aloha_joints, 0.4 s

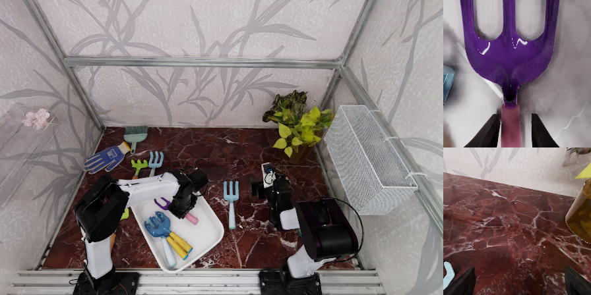R joints 7 91 19 51 -2 -8, 377 -252 82, 92 16 -36, 21 -97 11, 94. L joints -45 111 73 -54 -7 -100, 253 78 22, 7 10 -99, 81 -59 0, 35. Camera -135 -66 884, 64 -1 -77, 0 -100 1
[-0.793, 1.932, 1.280, -0.935, -0.127, -1.741, 0.37, 0.130, 1.586, 0.324, 0.896, -0.039, -0.134, 1.00]

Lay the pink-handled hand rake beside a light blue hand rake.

[-0.783, 1.928, 1.253, -0.906, -0.133, -1.727, 0.38, 0.130, 1.586, 0.324, 0.896, -0.039, -0.134, 1.00]
